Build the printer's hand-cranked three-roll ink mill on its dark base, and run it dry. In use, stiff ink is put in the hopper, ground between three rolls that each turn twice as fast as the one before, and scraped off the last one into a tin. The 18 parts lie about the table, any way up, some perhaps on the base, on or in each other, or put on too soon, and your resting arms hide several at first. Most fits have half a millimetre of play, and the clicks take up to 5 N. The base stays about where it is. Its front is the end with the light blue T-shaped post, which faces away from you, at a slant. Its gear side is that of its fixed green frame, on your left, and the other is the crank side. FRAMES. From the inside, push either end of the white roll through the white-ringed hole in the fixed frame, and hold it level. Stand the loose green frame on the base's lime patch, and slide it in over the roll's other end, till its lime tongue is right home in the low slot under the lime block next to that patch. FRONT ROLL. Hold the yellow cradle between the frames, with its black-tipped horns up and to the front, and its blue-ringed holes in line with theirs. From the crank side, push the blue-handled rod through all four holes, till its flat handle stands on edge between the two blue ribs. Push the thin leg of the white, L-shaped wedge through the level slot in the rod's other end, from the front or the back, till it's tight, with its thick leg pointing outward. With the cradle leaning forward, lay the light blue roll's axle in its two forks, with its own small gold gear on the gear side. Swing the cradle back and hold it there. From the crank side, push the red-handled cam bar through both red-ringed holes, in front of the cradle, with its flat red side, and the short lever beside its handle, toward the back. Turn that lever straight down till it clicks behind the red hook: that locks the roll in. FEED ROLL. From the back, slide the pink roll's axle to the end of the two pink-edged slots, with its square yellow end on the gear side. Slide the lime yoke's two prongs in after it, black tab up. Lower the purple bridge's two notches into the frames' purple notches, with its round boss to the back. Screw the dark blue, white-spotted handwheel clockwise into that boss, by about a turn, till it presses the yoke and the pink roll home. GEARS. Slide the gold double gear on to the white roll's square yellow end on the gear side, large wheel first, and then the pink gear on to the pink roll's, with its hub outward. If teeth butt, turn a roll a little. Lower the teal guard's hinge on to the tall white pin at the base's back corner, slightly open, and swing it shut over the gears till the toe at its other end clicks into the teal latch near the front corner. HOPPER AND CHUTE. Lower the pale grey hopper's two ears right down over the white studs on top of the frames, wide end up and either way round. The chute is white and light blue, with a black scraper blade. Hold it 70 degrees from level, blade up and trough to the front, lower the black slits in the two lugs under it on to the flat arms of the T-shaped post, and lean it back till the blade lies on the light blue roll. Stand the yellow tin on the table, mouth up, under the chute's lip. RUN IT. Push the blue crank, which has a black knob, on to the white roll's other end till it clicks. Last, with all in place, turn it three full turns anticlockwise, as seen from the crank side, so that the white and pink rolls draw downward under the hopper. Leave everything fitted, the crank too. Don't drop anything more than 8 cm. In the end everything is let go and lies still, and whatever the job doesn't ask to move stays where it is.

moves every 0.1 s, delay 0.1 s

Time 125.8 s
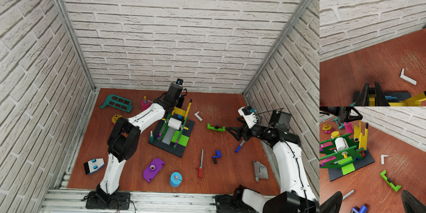C552 R590665354446554564577500564089 L530678407535552578591500459010

L500497498
L500496499
L500496499
L500496499
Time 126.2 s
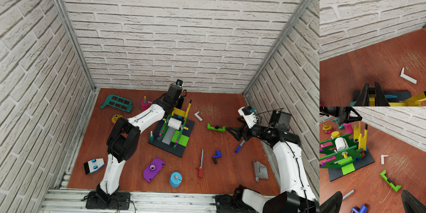C552 R590665354446554564577500564089 L529678406535552578591500459010

L500496499
L500496499
L500496500
L501498500
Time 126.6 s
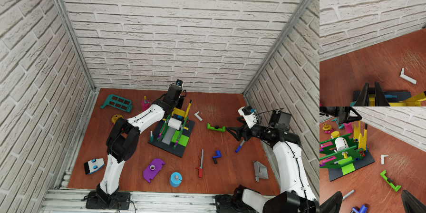C552 R590665354446554564577500564089 L529678406535552578591500459010

L501499500
hold
hold
hold
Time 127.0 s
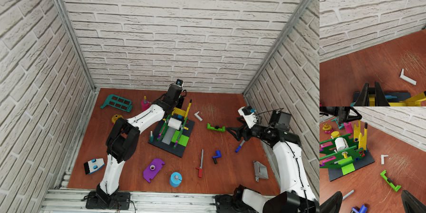C552 R590665354446554564577500564089 L529677406535551579591500459010

R504502497498503499500 L498508496
R508504494495505499500 L497516492
R510514495490511498500 L495522488
R511522498486515497500 L495523489
R511529500485519497460 L495520489
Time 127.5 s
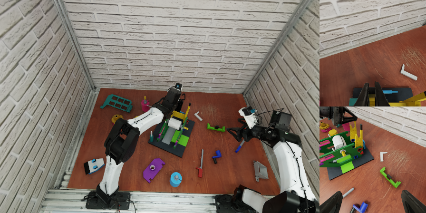C552 R592667353450558564580503560089 L528683403535552578591501459010

R511533501484521497460 L495516490
R513533503486524496463 L495514490502499498491
R515529505488525495484 L494514490502499498491
R517527505490527495492 L497508494502499498491
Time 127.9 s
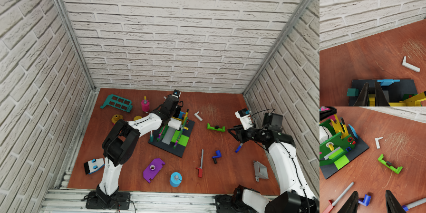C552 R594677352462570561589510544038 L526690398535553578591501458010

R518526505492528495500 L498503498
R518525504494529495500 L500498502
R517524503495529494500 L500499502
R518522501497530494500
